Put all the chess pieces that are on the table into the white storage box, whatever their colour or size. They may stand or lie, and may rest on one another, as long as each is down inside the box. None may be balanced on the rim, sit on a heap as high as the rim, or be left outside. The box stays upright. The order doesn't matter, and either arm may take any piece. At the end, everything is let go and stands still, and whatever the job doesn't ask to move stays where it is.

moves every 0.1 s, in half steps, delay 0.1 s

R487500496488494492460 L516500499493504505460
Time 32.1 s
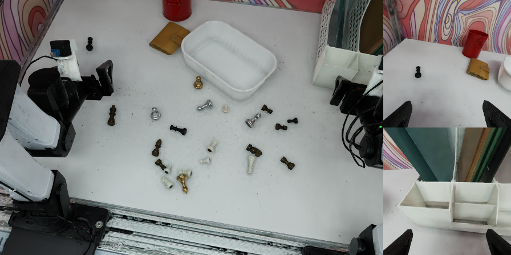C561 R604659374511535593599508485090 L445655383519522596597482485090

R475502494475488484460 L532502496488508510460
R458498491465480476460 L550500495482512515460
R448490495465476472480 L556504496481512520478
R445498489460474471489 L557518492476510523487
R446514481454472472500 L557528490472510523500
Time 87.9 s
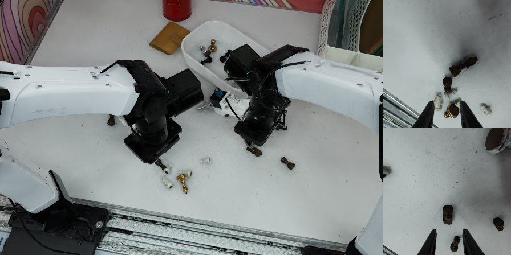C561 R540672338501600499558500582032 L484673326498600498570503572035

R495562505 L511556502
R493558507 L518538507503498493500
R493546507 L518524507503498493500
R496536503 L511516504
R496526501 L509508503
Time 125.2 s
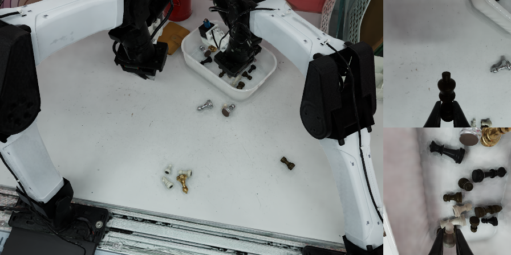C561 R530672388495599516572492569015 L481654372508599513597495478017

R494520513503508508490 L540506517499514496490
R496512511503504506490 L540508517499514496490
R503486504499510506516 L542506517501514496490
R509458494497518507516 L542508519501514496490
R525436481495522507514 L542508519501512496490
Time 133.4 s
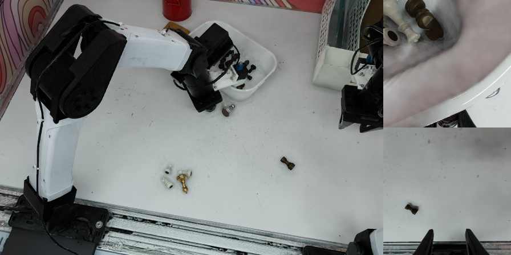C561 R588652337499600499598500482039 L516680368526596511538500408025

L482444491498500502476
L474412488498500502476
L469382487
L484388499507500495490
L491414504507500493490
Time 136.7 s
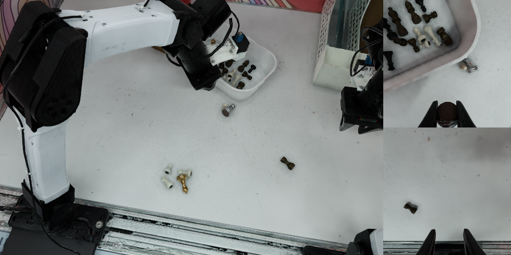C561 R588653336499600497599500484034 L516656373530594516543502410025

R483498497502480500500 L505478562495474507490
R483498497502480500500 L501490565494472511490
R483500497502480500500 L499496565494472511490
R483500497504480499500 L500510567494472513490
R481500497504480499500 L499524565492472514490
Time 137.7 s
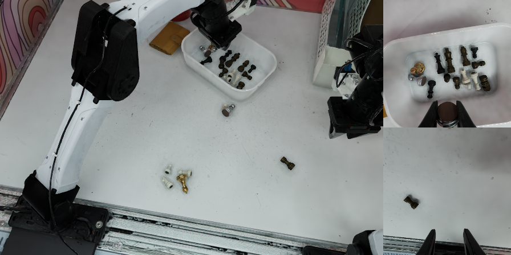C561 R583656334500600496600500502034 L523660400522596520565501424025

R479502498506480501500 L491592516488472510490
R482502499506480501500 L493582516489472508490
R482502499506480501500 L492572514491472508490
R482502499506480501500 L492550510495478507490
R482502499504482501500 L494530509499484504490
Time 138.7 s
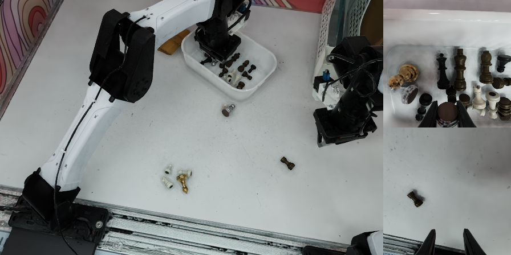C561 R578660332500600496598501521034 L523673401516597516577498436039

R486498500506486501500 L483444487504490499500
R486496502506486501500 L482414479506490497500
R486498500504486501500 L481394475507488495500
R486500500504484501500 L479390461509488494500
R486502499504484501500 L474404444505488495500
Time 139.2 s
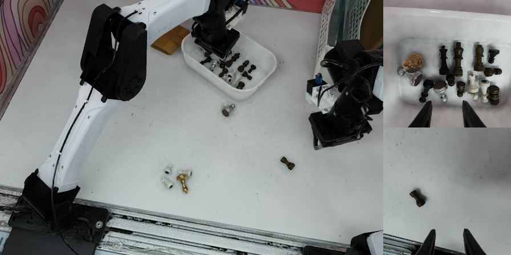C561 R576661331500600497596501526034 L521662399519596519579497439040

R486500499504486501500 L475436450502490498500
R484500499504484501500 L478452447504490497500
R484500501504484501500 L479464439504490497500
R482504499504482501500 L470474422502488498500
R481504497504482501500 L472468422505488495500
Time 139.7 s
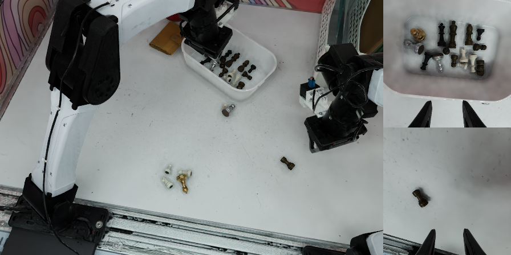C561 R574663330500600497594501533034 L514655385518597516581495442040

R481506497504480501500 L475472427507486495490
R481504497504480501500 L473480430507486495490
R482504499504480501500 L474492432506486497494
R482504499504480501500 L471500430504486499500
R482502499504482501500 L471504430502484500500
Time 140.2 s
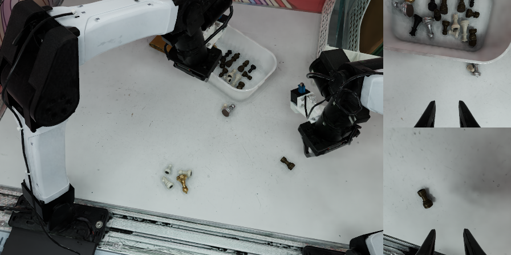C561 R571665329500600497591501542034 L508654368519597516584493446031

R479504498504482501500 L471508430500484502500
R479504498504482501500 L469510428499484504500
R479504498504480501500 L467514431499484504500
R481502497504480501500 L465518429497484507500
R481502497504480501500 L463520427495484509500
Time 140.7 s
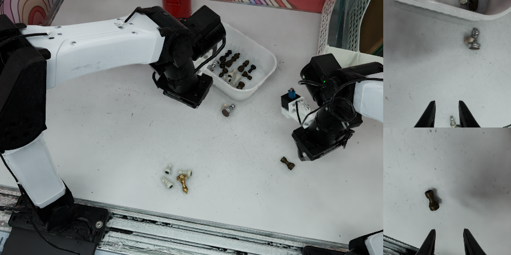C561 R568667328500600497586501551034 L502658351515598512587492451031

R481502497504480501500 L465520427495484509500
R481500497504482501500 L463522427494484511500
R482498499504482501500 L460524426492484514500
R482498499502482502500 L459524430492484514500
R486498499502484502500 L465518449494486513500
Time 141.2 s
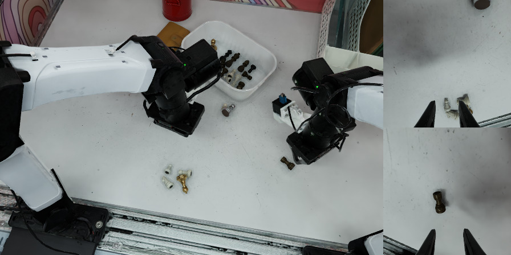C561 R566668327501600497582501557034 L498663337511599506589493456031

R487498498502486502500 L466516455496486511500
R489498498502486502500 L469512461496488511500
R487498498502488502500 L468514457496490513500
R487496498502488502500 L471510461496490511500
R489496498502488502500 L472508466496490511500
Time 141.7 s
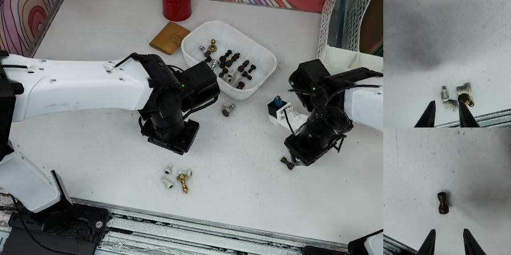C561 R565668327501600498579501562034 L495666329506600503592495460031

R489496498502490500500 L470506471496490511500
R489496498502490500500 L473506472496492511500
R489496498502490502500 L473506472496494511500
R492498499502490502500 L473506472496494511500
R492498499502490502500 L473504472496494511500
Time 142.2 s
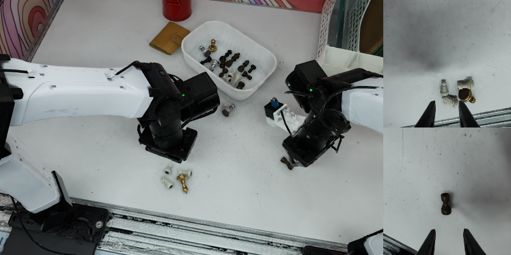C561 R564669326501600498577501564034 L493667326504600501593497462031

R492496499502492502500 L473502476496494511500
R492496499502492502500 L476502482497494509500
R494496499 L477500486497496509500
R496496501 L478500488499496508500
R498496500 L480500489499498508500
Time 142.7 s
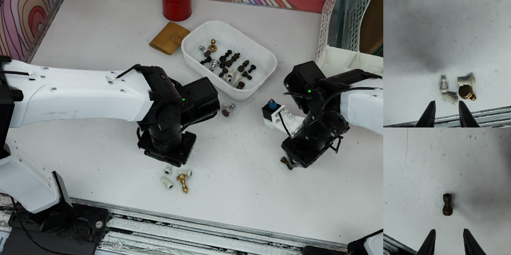C561 R563668326501600498574500567034 L493668324502600499593497464031

L480500489499498508500
L480500491499498506500
L485500497
L492500499
L496500503
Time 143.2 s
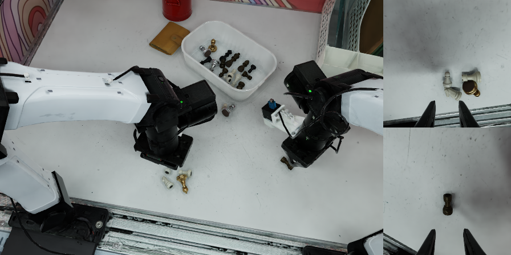C561 R563668326501600499574500567034 L490668322500600498594499465031

hold
hold
hold
hold
R498530500 L502530502
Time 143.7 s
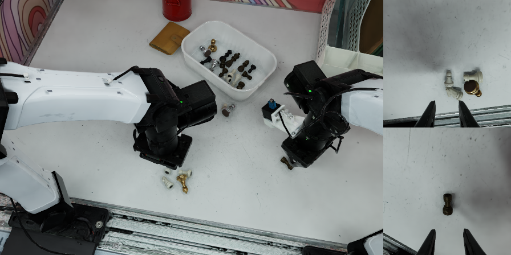C561 R563668326501600499574500567034 L490668323499600499594500465031

R496560501 L502560502
R496568499 L502568502
R495562505 L509562505
R494550511 L518548509
R494534513 L520532511503500495500
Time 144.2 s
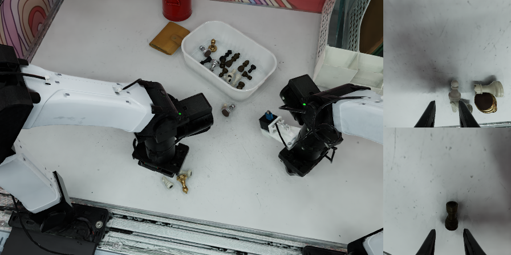C561 R563677325501600498573500568034 L489677322498600498594501465031

R495524509 L516524507
R497516507 L511516506
R498512502 L507512505
R500512498 L504512501
R501512496494502499500 L502512502
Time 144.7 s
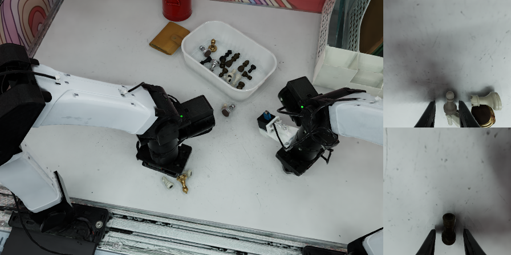C561 R563679327500600501573499568034 L490678323500600499594500465031

R501512496494502499500 L502512500
R501510496 L500510500
R500504500498502500466 L500504500500500500469
R500502500498502500466 L502500500500500498469
R502472500500502500485 L502470500500500500486
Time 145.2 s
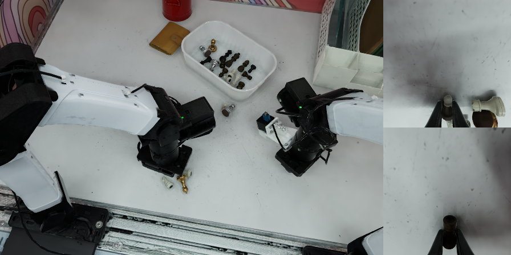C561 R563680326501600499573500568016 L490680323499600499594501465014

R502444498498502500485 L500442500500500500486
R500412502500502500485 L500410500500500500486
R499388504 L502386502
R502412498 L498412498
R506448487 L489448494
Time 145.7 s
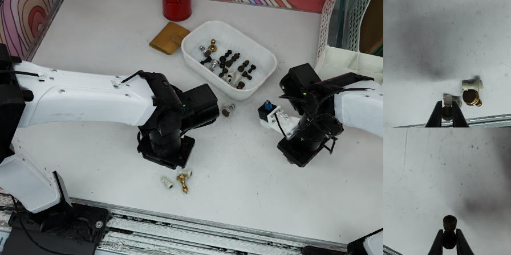C561 R562667329499600501574499568016 L492667324501600500594499465014

R511480480493502497490 L482480489497500505490
R507488484 L486486492
R505488493 L493486495
R502488498 L495486497
R501488504 L498488498
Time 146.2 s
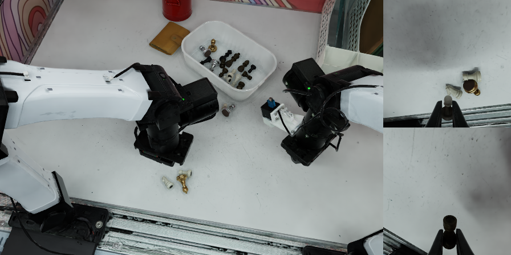C561 R563667326501600497574501567016 L490666323498600499594501465014

R499490506 L502490500
R499492506 L502494500
R499498504 L504496501
L504496501
L504498501
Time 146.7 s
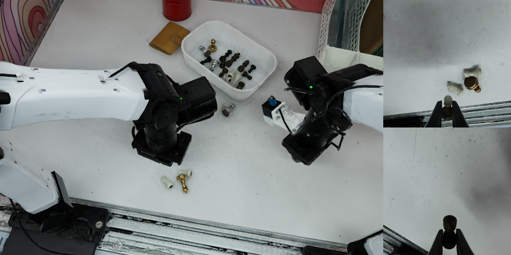C561 R563665326501600498574501567016 L490665323499600499594501465014

L504498501
L504498501
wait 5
R496496513502506500490 L507498517502506500490
R494494521502512500490 L515494538504510497490
R491492530502516500490 L523488561507514495490
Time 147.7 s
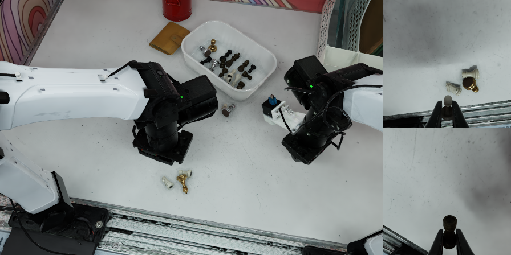C561 R562663329500600501576500565016 L492662326502600501593498464014

R493498528500520500490 L524492577508518497490
R495500527498522498490 L525496583508520499490
R493498530498522498490 L528496587510524500490
R492494534498522498490 L530496588512524498490
R494494534498522498490 L528496590514524498490
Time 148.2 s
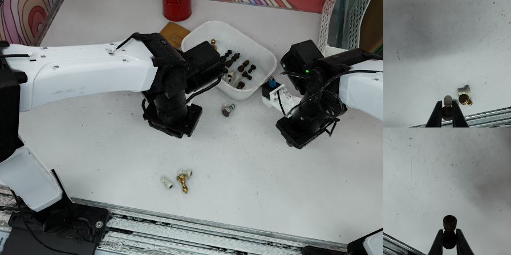C561 R559661337498600505583499556016 L498659342507600506590496457014

R495494531496524499490 L528498590514524500490
R495496531496524499490 L529498592514524500490
R497496531496524499490 L530500590514524500490
R497496531496524499490 L529502592514524500490
R497496531494524499490 L529502592514524500490
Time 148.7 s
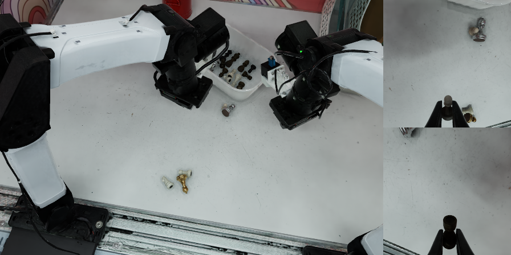C561 R556657344497600507589499546016 L503656356511599512586497449014

R497498531494524499490 L531504594514522500490
R497498531494524499490 L531506594514522500490
R497500529494524499490 L531508594514522500490
R495498531496524499490 L531510594514522500490
R495500531496524499490 L531512594514522500490
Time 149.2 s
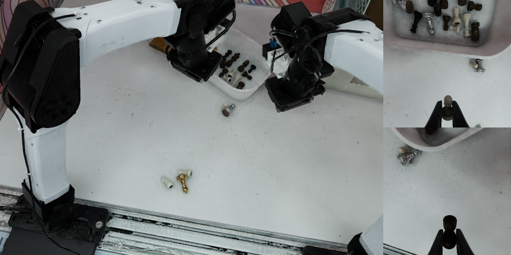C561 R554653353497600509595500532016 L510653375516597519580499440014

R496500533494524501490 L533516594514522500490
R496502533494524501490 L533520594514522500490
R498502535494526501490 L535526593514522500490
R496504533494526501490 L533528594514522500490
R496504533494524501490 L533536594514520500490
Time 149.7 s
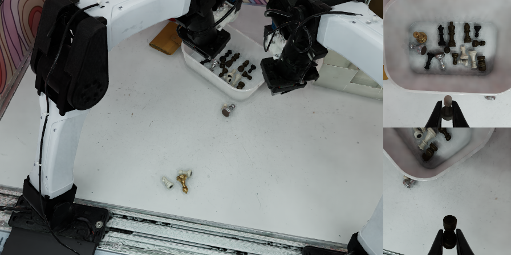C561 R551650362496599512598502519016 L516653393519595526574504433014

R496506533494524501490 L533542594514520500490
R496508533494524501490 L532554588514520500490
R496510533494524501490 L534564585514522500490
R494512536494524501490 L529580572512522500490
R494514536494524501490 L528590564512522500490
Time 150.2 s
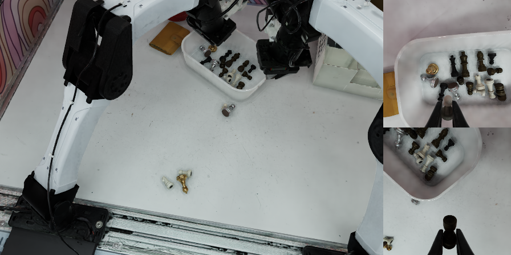C561 R548648370495599514600504506016 L521661407522592531567509427014

R494516538492524501490 L521590547510520500490
R496518535492524501490 L517584536508520501490
R496522535492524501490 L513564526508516499490
R498526533492524501490 L509552517504512499490
R496530535492524501490 L506546513502508500490
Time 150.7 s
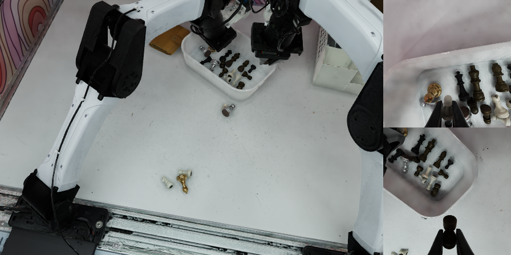C561 R546647378495599516600506494016 L523669411524591533562512423014

R496532535494524501490 L504542511500506500490
R496538533492524503490 L497514505498500498518
R497544531492524503490 L487486498493494497518
R497546531492524503490 L472464489491488497516
R497550529492522501490 L458442481489486498500
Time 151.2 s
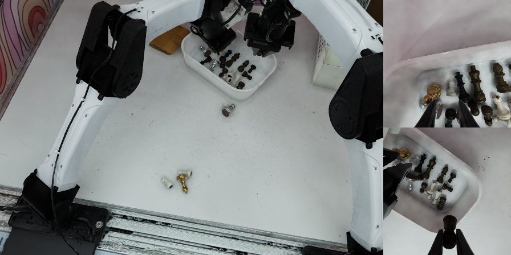C561 R544649386494598518598509481016 L522669410523592531563511423031

R500544520494518501490 L458436483493486495500
R498562523494524503490 L451432476493484495500
R497580527495530505490 L445442467489484496500
R495604531495536507490 L440462460486484499500
R497624529493540507490 L438472460486484499500
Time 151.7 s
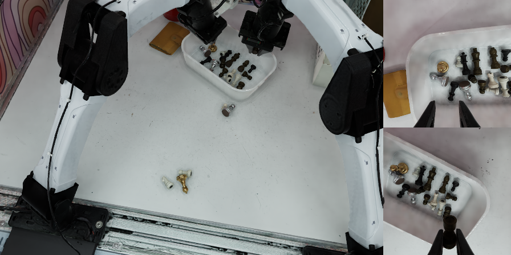C561 R542656391494598519594512467016 L513657406520594529570507429031

R500620520491542508490 L445480463487484498500
R499602518495544509490 L452482468489486498500
R501572516499532506490 L459482473491488497500
R502552512499520504490 L459484473491488497500
R504538509498510502490 L459486473491488497500
